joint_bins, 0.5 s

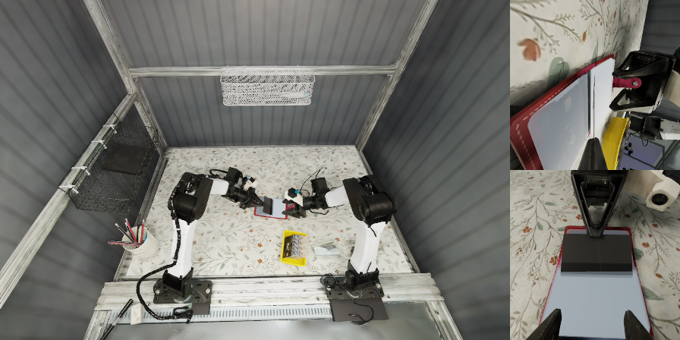R joints 10 115 47 9 -57 -54, 333 -99 24, 12 88 -47, 99 -14 0, 52. L joints -22 128 74 -14 61 -26, 349 10 34, -16 -88 -44, -5 -44 90, 0. Camera -148 42 876, 64 -1 -77, -2 -100 -1

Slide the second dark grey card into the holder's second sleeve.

128 128 128 128 128 128 139 134 133 129 127 140 141 0
